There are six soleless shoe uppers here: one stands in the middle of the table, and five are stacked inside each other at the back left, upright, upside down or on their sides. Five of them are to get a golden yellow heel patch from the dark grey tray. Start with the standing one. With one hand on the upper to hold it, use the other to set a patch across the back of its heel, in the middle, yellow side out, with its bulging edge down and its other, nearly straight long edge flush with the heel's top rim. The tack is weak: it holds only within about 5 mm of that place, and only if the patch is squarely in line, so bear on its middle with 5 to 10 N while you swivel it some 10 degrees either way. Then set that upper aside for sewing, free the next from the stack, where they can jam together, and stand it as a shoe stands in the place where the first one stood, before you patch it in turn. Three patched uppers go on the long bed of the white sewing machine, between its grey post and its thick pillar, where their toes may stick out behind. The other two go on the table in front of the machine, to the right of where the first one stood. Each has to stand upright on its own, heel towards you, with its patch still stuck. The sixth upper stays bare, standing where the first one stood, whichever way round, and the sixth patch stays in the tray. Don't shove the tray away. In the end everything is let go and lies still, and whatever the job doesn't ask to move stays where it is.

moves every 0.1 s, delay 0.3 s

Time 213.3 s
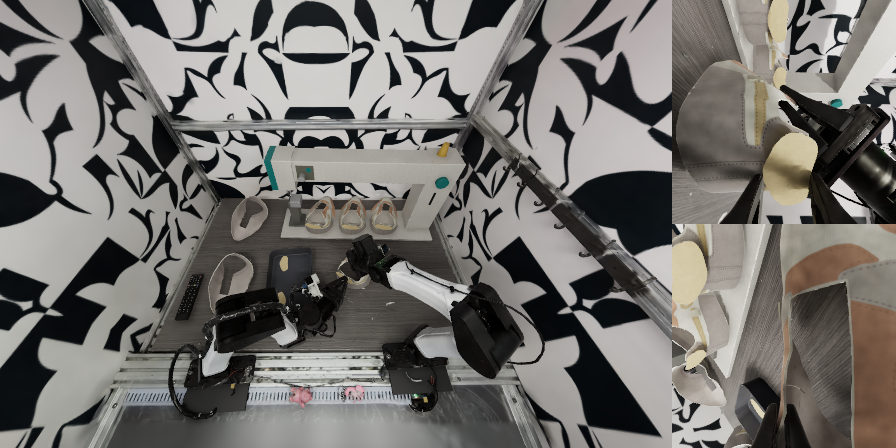C551 R515676351469576557536565433005 L510674328560501580499400502032

R482510468488489505496 L489505496496494508500
R484509471489490504496 L490505496497495507500
R486509473490491504496 L491504495497495507500
R488508475491492504496 L492503494497496507500
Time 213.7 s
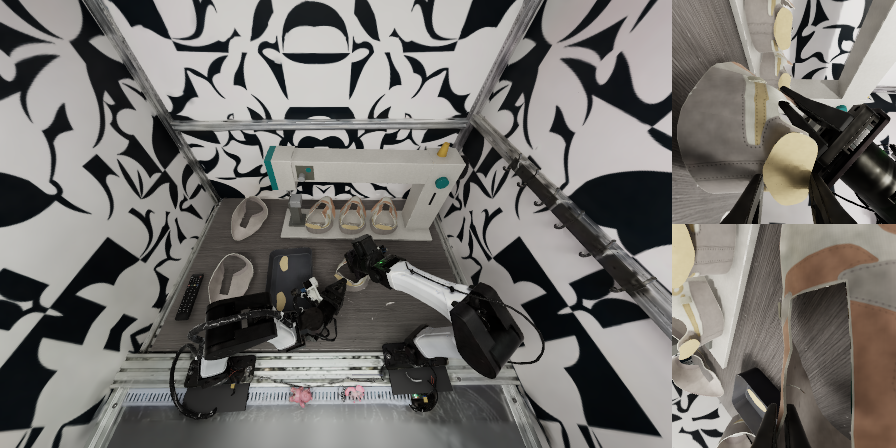C551 R513677348464577553538564433005 L509674325555506584502400505032

R489507477492493503496 L492503495497496507500
R491506480493494503496 L493503497498497506500
R493506482493495502496 L494503499499498506500
R494505484494496502496 L495502501500499505500
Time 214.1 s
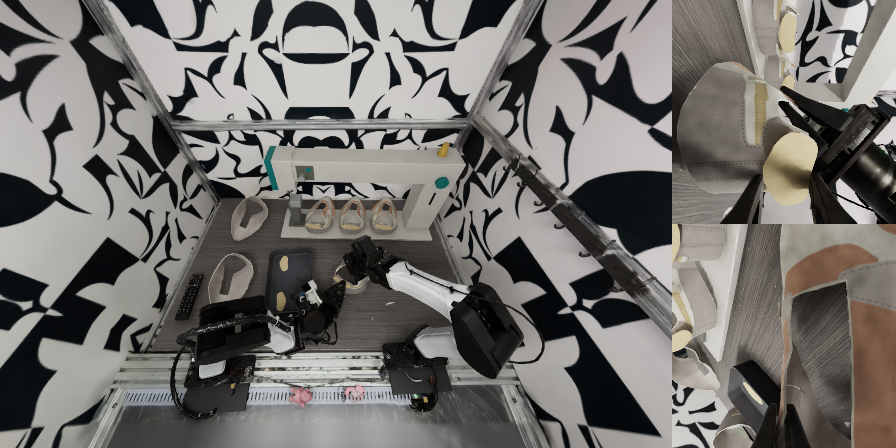C551 R511678346462578550539562432005 L508674323552509585504400508032

R494505485494496502496 L495502502500499505500
R494505485495496503496 L495502502500499505500
R494505485495496503496 L495502502500499506500
R494505485495496503496 L495502502500499506500
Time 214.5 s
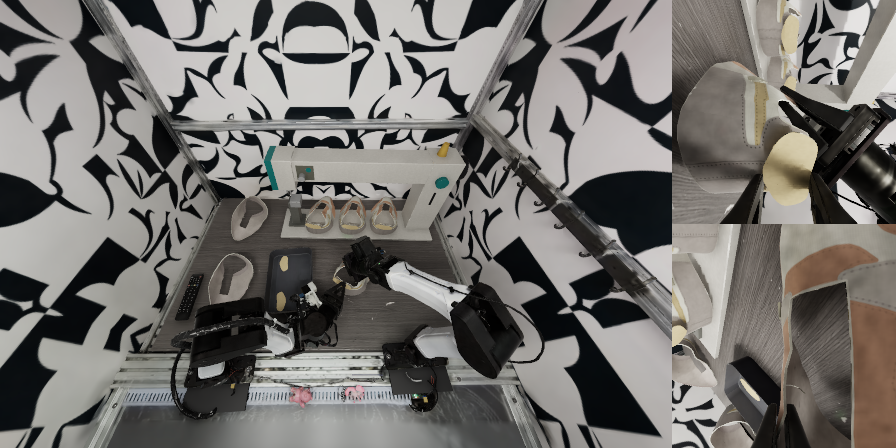C551 R511678345461579548540562432005 L508674322551510585504401510032

R494505485495496503496 L495502502500499505500
R494504485495496503496 L495502502500499505500
R494505485495496502496 L495502502500499505500
R494504485495496503496 L495502502500499505500
R494504485495496503496 L495502502500499505500
R494504485495496503496 L495502502500499505500
R497503490497498501496 L497501502500499503500
R500501495499500500496 L499500501500500501500
R501501497 L500500501500500500514
R501500498500500500496 L501500501500500499511
L500501502500500500506
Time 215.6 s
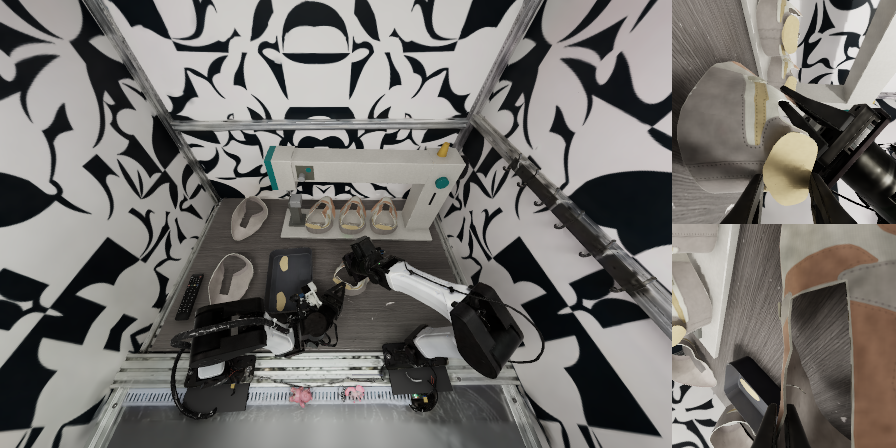C551 R511678345461579548540561432005 L508674322551511585504401510032

L499503503
R501500498500500500496 L494502492
R500500497499500500496 L488501482499502503500
R502491501501495500496 L479494476502507509500
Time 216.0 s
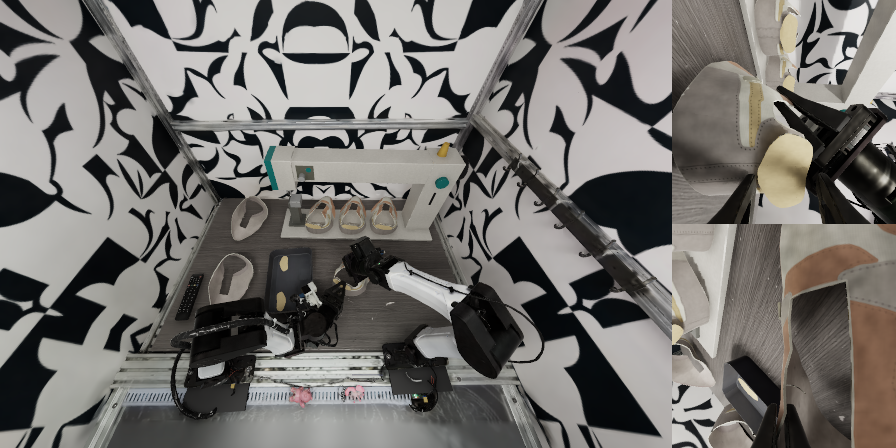C551 R511678345461579547540561431005 L508673322551510585503400510043

R506482508505492500497 L471485476504512514500
R525480513509493499497 L470478482506514517500
R540480516512495499496 L472480485507515520500
R544486514512497498497 L477492489506513521500
R548497506509496496496 L476504490504511523500
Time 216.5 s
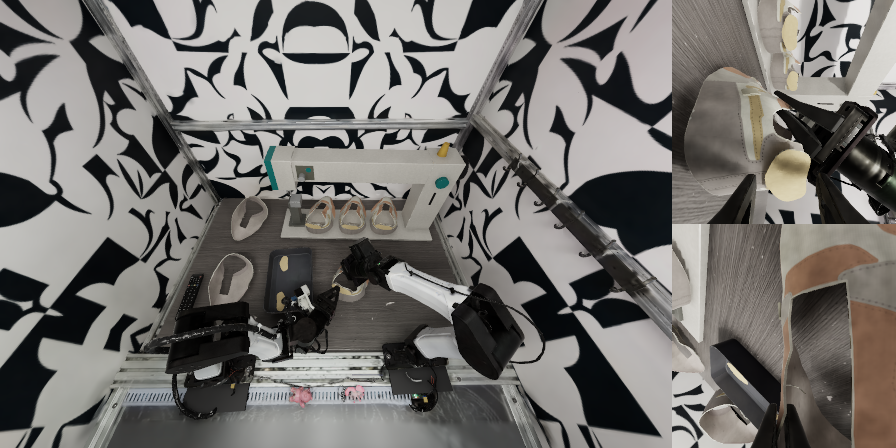C551 R509678340455580538545558432005 L502671316556512582510401508043

R549505502507495494497 L475510491502511524500
R549506503507496494496 L474512492501509523500
R549504502508495494497 L473512493500508522500
R550503501509495495496 L474516493498507522500
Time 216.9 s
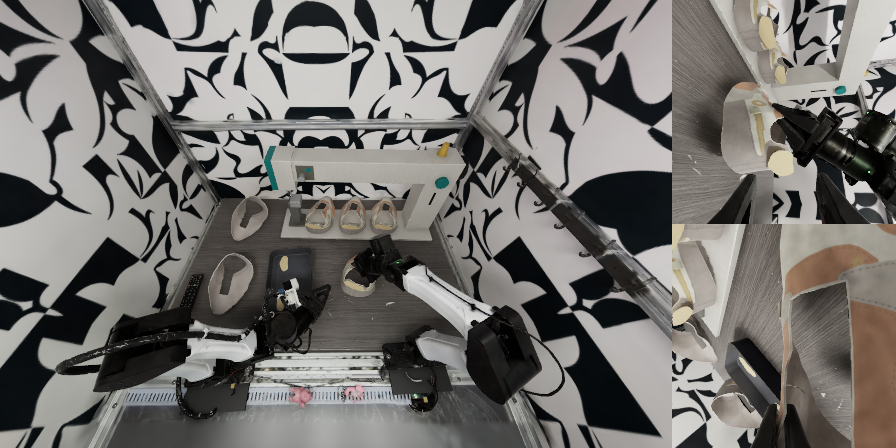C551 R520673341450576541545564437005 L494662315563514576521402501043

R548503501509495495497 L475520494497507521500
R548504499508495494497 L473521494497506521500
R548504499508494494497 L473522494496506522500
R547505499508494494497 L474521493496506521500
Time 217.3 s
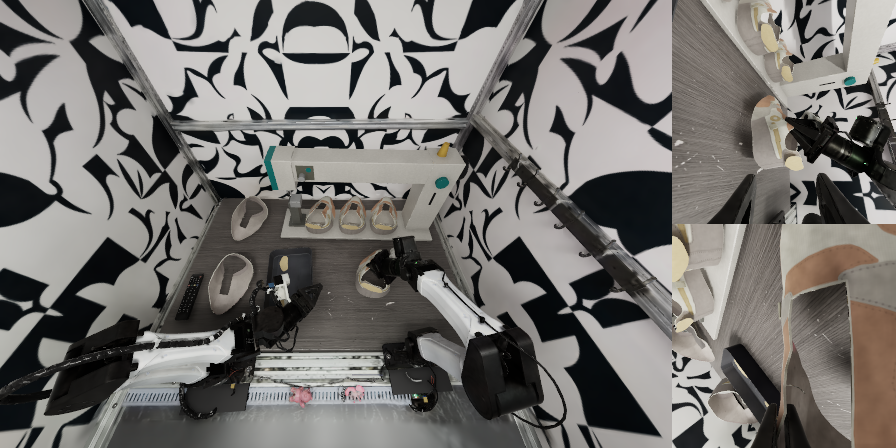C551 R533674340448574542546566441005 L487659315565521573533406498043

R548504498508494493496 L473519493495506520500
R548505498508493493497 L473515493495507520500
R547504499507493493497 L474510494495507518500
R548501501508493492497 L473507494496508518500
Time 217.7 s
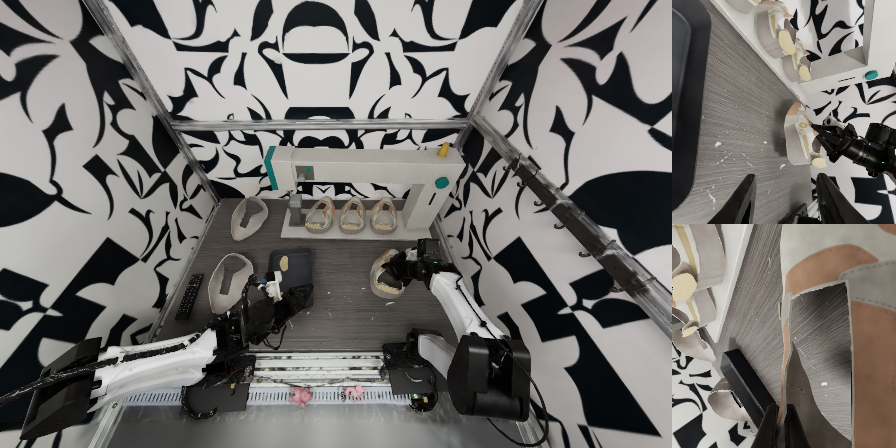C551 R547674339447572545547569444005 L479662315563533571546411500043

R549500501509492491496 L472508493495508519500
R549500500509493491497 L471508493495508520500
R550503500508492490496 L468506493495509521495
R550505499508492490497 L463505493495509522495
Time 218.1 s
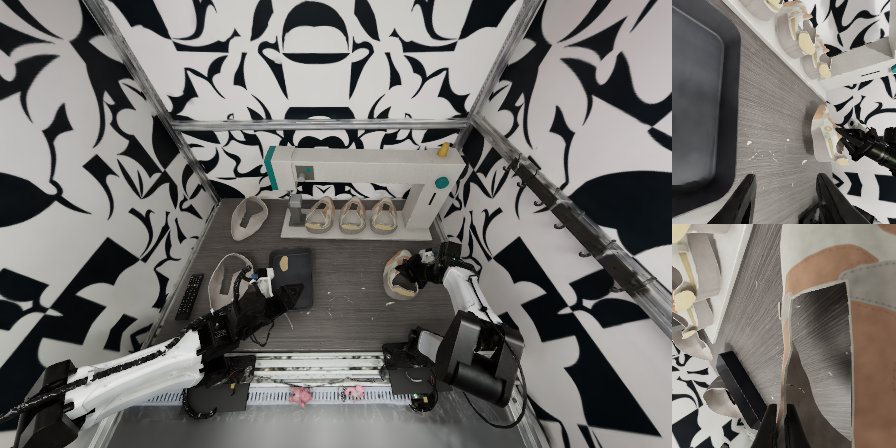C551 R560675338446571546549570448005 L471663316559544568558419502043

R541506499507493490497 L470505492496509519500
R534509499506494490497 L468505491496510521500
R528511499505494491496 L464505493496510523500
R523510500504496492497 L471503494497508518500
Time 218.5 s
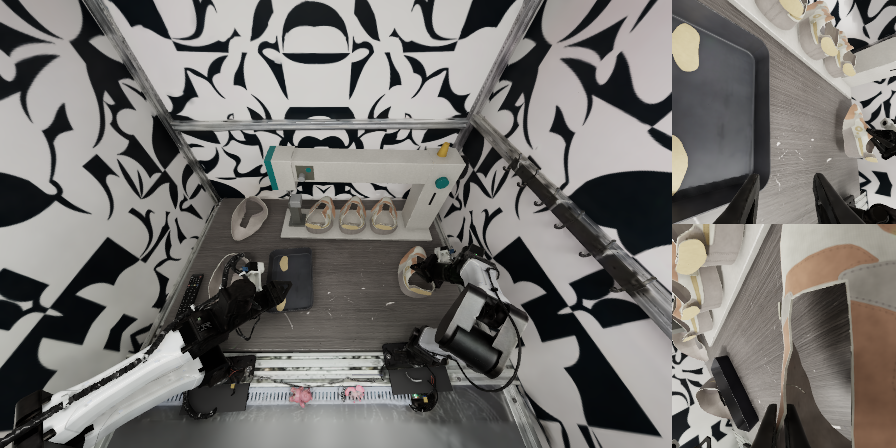C551 R574675339448570549553572455005 L460662318552556565571429504038

R519512500503498493497 L469502494497509519500
R514514499502499494497 L467504493496510522500
R514513499501500494497 L472503495497508518500
R512513497500501496497 L470502495497509520500
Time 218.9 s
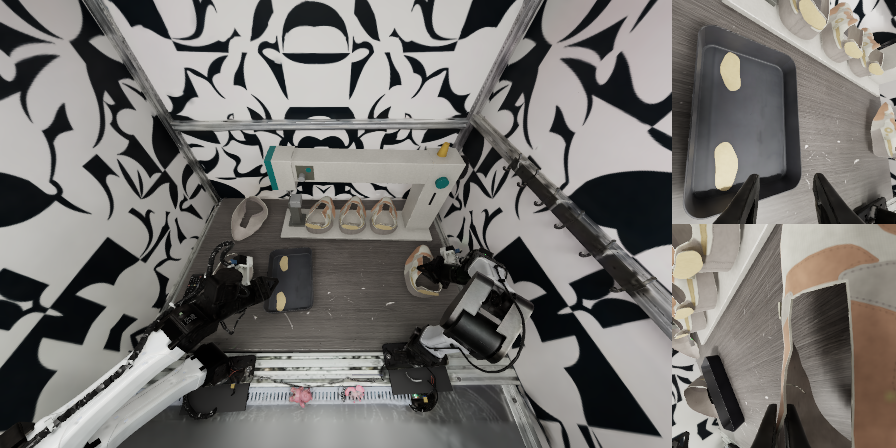C551 R579677339448569549558571461005 L450660319544565562581442503038

R511511495499501496497 L466503495496510522500
R510511495498501497497 L471501496497508518500
R510510495498501497497 L469500497497509520500
R510510495498501497497 L466501496497510522500
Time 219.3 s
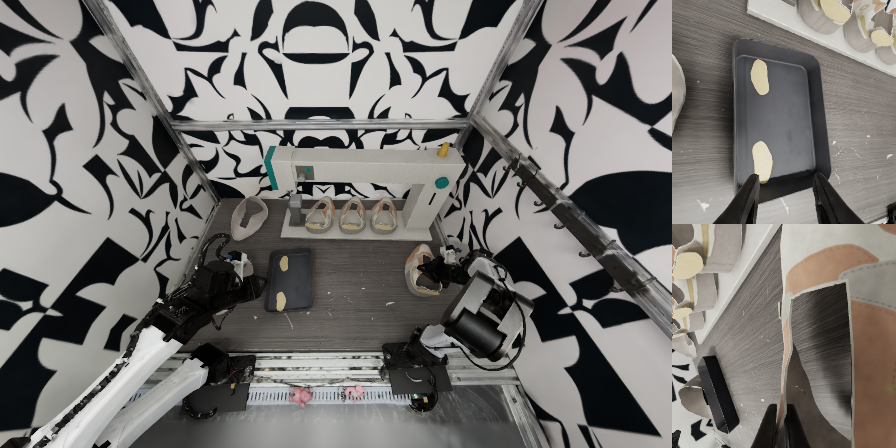C551 R580678340448569550560571463005 L440660321534573559590457502038

R511510495498501496496 L471500497497508518500
R510509495498501496496 L467500498497508521495
R509509496498501497497 L464499498497508523495
R507508496498501497496 L469499498498507520500
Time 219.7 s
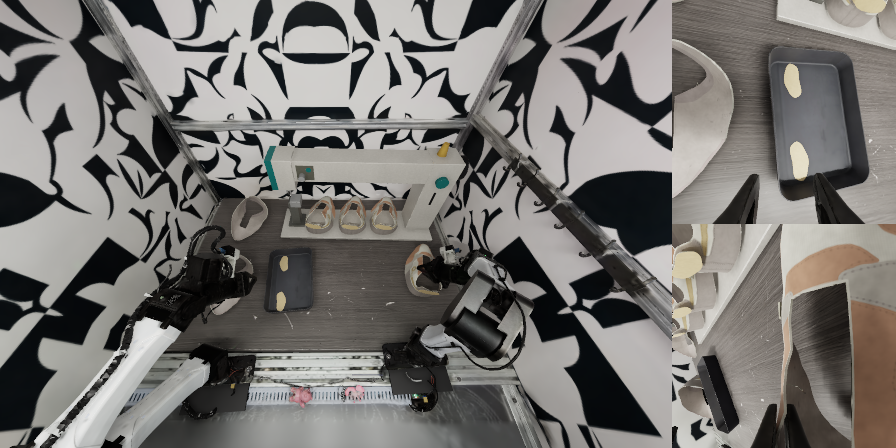C551 R580678340448569550560571463005 L430660323522580556597474500038

R505506497499500497497 L465498499497507522500
R503503498 L462499500496507524500
L467497499497506520500
R501500500500500499514 L468496499498506520500
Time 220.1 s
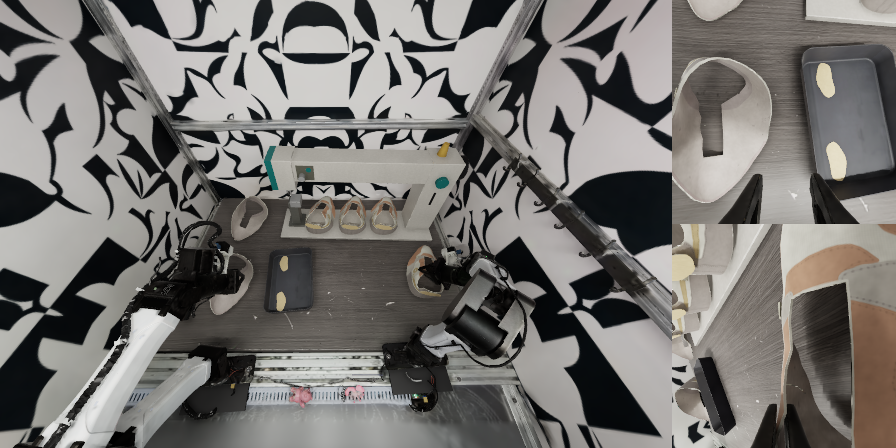C551 R582680339450570550560570462005 L420660324509584553600491496033

R500500500500501500512 L471496498498506519500
R500499500500501500509 L470496499497505518500
L475496500498504515500
L479496500498505514500
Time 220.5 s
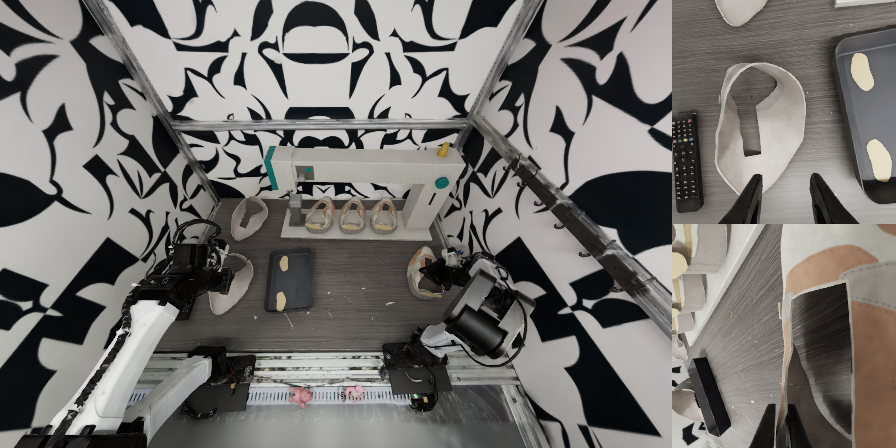C551 R582680338451572550562569462011 L411660326496586551599509492033

L483496499498505512500
L485496500499505511500
L486495501499504509500
L487495501500503509500
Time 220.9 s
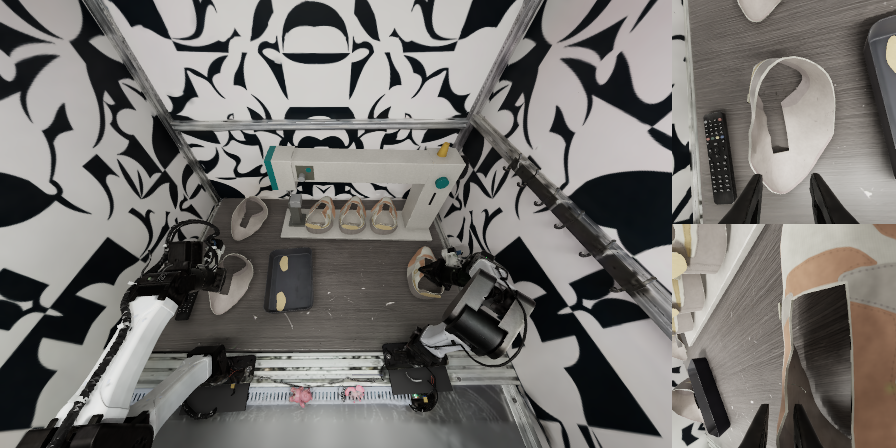C551 R582681338451572550562569462016 L404661326487587548597521489033

L487495501500503508500
L488495501500503508500
L490495500500502507500
L493495500500502506500
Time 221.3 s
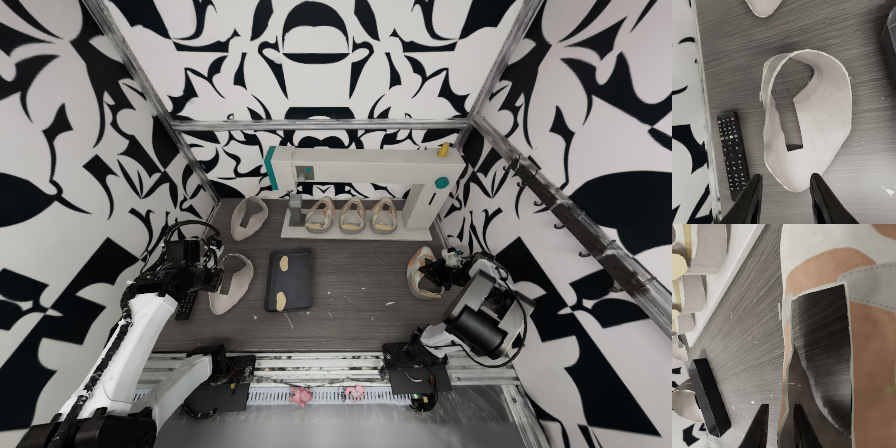C551 R582680338451572550562569462016 L400661326482587547595528485033

L495495500501502504500
L496495500501501503500
L497495500501501503500
L498495500
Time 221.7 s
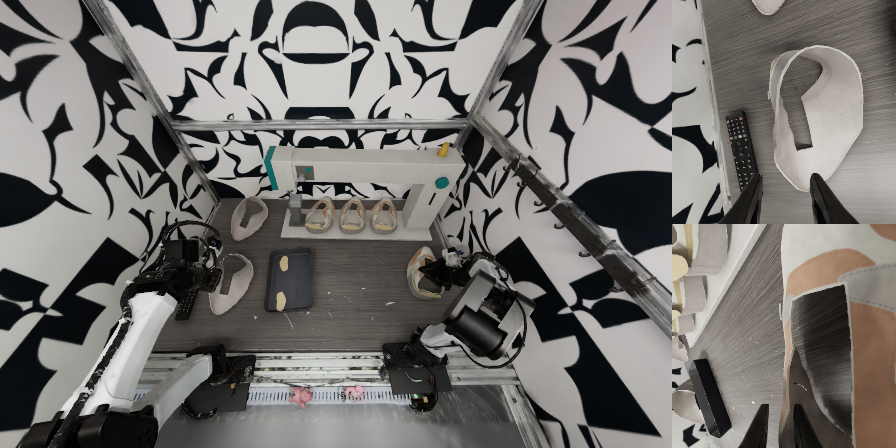C551 R582680338451572550562569462016 L398661327479586546593531483033

L499495500
L499496500
L500497500
L500498499
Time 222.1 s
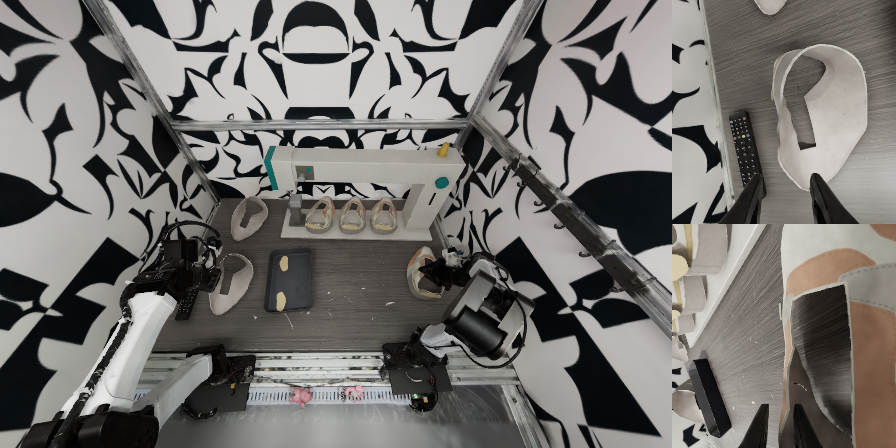C551 R582680338451572550561569462016 L397661327478586546593533483033

L501498500
hold
hold
hold
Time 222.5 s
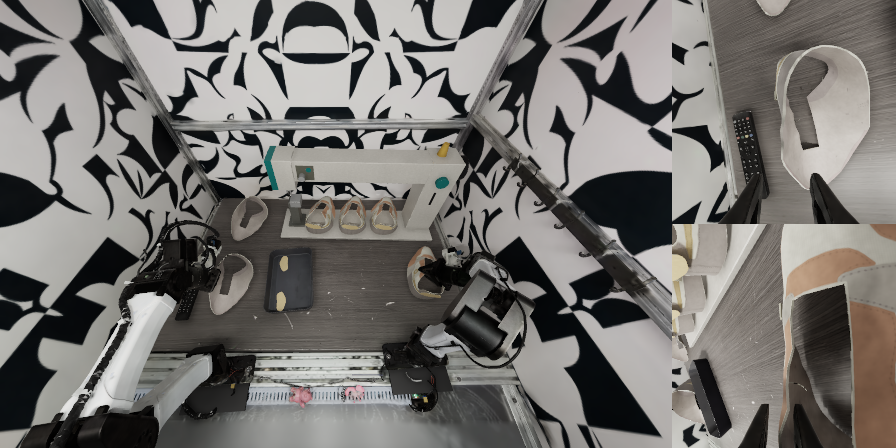C551 R582680338451572550561569462016 L397660327477585547592534483033

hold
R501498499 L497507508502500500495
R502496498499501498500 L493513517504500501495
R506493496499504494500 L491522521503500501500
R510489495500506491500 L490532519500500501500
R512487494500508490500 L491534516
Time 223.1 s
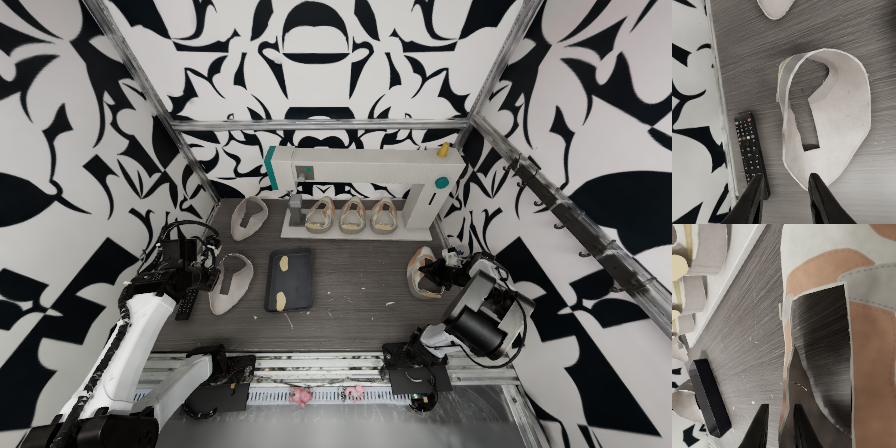C551 R582680338451572550561569461016 L396659328477584549592535484030

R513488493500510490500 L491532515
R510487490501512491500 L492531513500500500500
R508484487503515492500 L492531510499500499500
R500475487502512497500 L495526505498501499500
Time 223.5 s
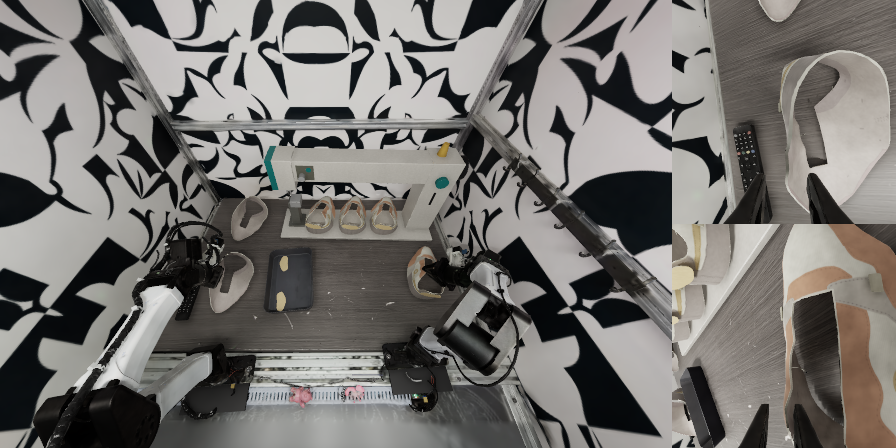C551 R585676337461575554566563459016 L394667333475584549592537484029

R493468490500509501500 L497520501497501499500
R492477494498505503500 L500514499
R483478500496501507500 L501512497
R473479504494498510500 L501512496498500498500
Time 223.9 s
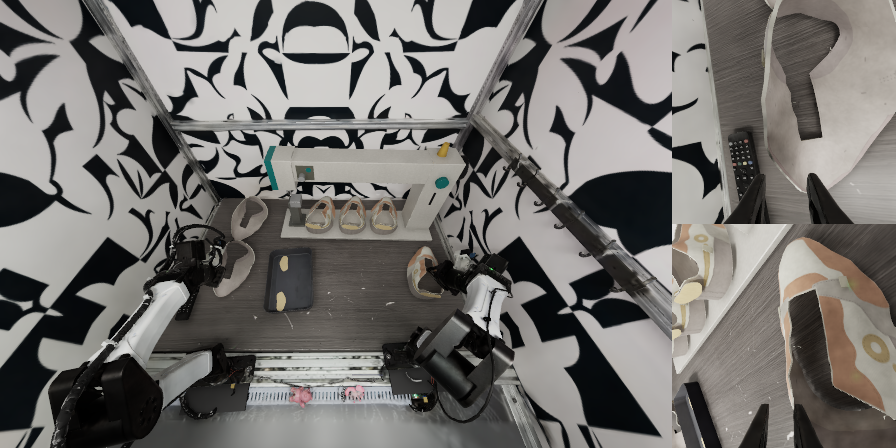C551 R585669332474575560565560454016 L391674336473584548591538484029

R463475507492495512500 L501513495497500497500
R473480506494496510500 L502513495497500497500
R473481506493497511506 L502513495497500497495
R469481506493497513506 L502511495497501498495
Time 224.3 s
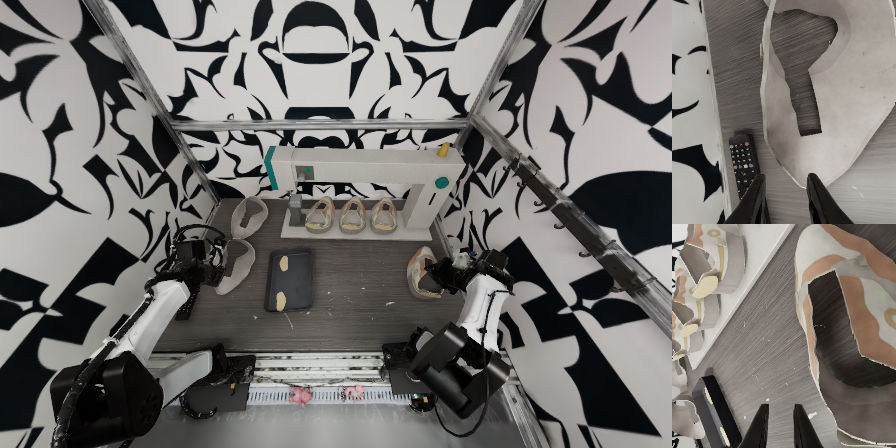C551 R579663332469576558561562451016 L391674337473583548591538484029

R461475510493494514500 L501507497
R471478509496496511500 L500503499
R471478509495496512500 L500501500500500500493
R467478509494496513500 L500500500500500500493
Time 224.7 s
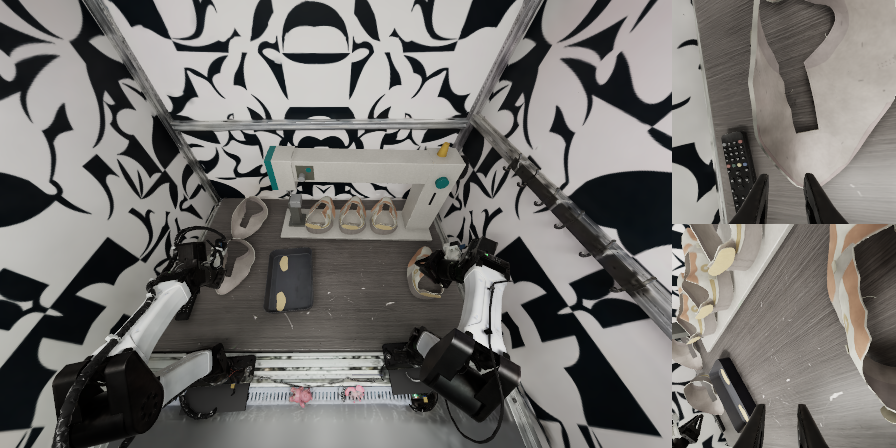C551 R570658333459576551558564450020 L391677335475585546592536483024

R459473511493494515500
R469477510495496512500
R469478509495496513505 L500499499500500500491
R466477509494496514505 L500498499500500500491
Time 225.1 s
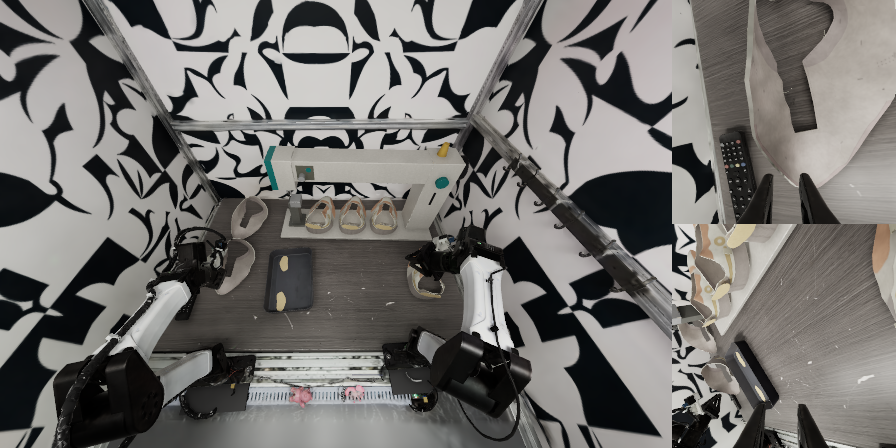C551 R560652335449574544555567450020 L391677335475585546592536483018

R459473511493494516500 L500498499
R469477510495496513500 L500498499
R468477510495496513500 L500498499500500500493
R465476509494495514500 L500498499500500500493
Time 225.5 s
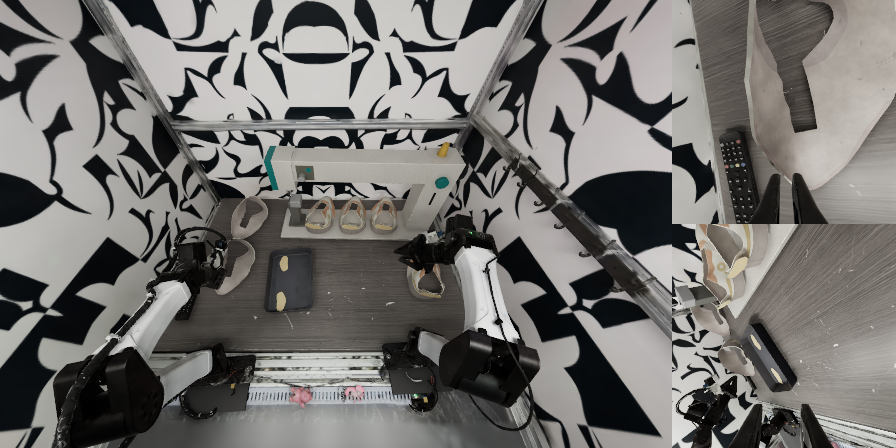C551 R550646337439570536550570449025 L391677335475585546592536483008

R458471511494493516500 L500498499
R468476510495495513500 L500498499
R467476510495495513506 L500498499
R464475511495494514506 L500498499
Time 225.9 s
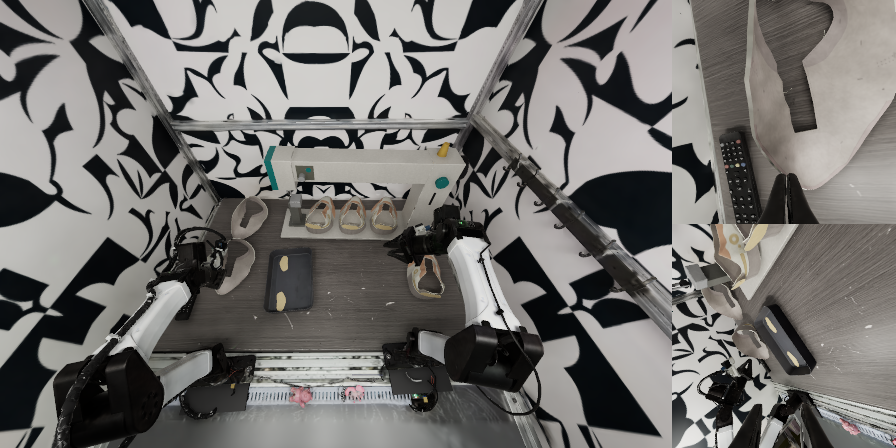C551 R540641339429565529545572448025 L391677335475585546592536483000

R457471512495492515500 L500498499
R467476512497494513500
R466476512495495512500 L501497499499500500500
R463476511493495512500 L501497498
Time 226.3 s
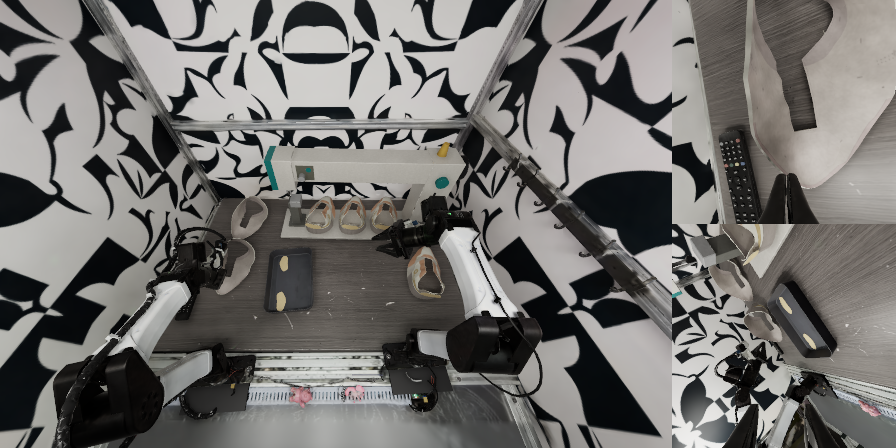C551 R530635340421558520540573445030 L391677335475585546592536483000

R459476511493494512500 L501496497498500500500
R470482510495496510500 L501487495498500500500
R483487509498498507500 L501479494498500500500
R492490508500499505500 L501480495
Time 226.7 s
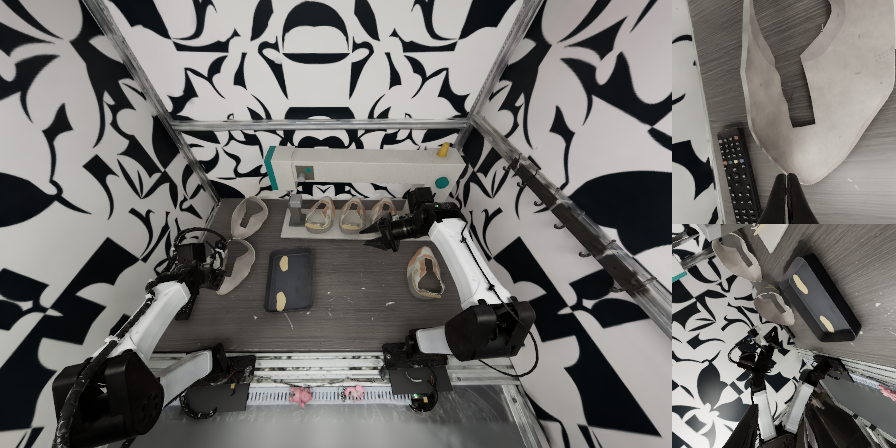C551 R520630342415551512536573442030 L391677334476586545592535482000

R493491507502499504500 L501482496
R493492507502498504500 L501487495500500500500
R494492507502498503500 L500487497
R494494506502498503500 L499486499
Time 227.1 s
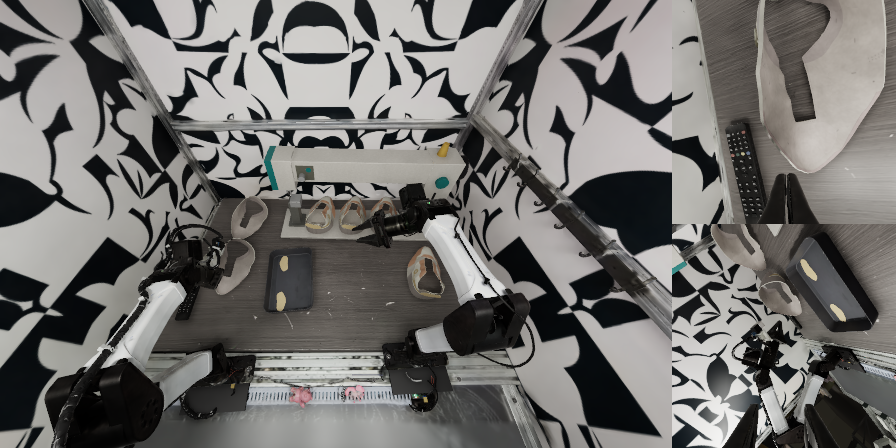C551 R516628343413548508533572439030 L392672333476586544592535482000

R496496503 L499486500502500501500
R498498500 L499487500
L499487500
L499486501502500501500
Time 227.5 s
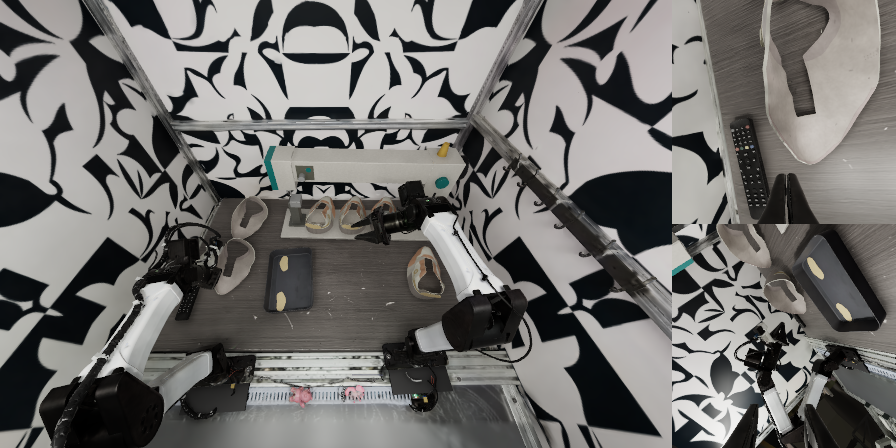C551 R515626344411545508532573440030 L392668332476586544592535482000

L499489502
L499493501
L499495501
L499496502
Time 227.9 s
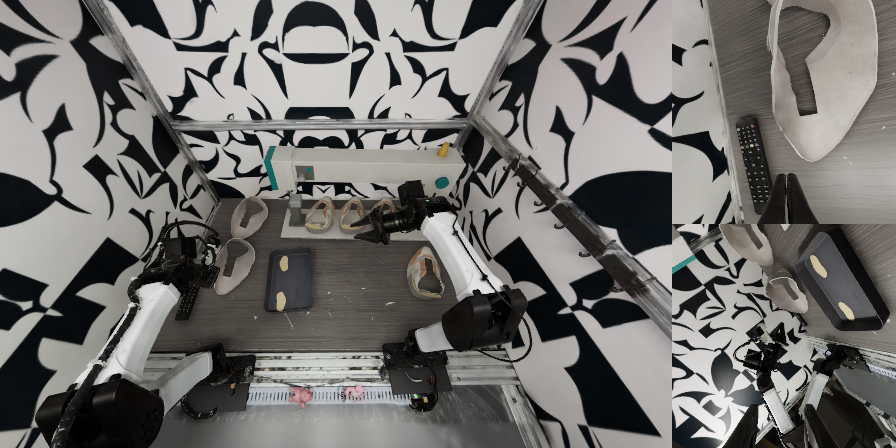C551 R514626345411544508532574441030 L392665331475586545592536482000

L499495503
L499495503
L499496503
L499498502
